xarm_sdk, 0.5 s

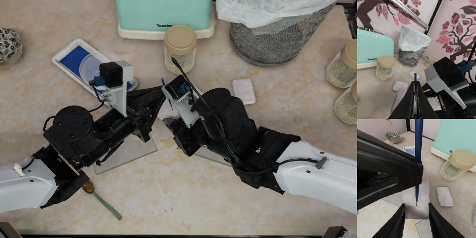R 279 -4 123, 57 58 -58, 71 -70 0, 44. L 294 25 193, 68 -73 -2, -67 -64 37, 2. Camera -2 1 695, 43 -2 -90, 2 -100 3
right.set_servo_cartesian([278.5, -4.1, 122.7, 179.7, -54.4, 45.5])
right.set_gripper_position(389)
left.set_servo_cartesian([293.7, 25.3, 193.5, 92.7, -68.1, 40.7])
left.set_gripper_position(21)

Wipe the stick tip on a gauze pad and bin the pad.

right.set_servo_cartesian([278.6, -4.1, 122.7, 179.7, -54.4, 45.5])
right.set_gripper_position(295)
left.set_servo_cartesian([293.9, 25.6, 172.1, 92.8, -67.9, 40.3])
left.set_gripper_position(0)
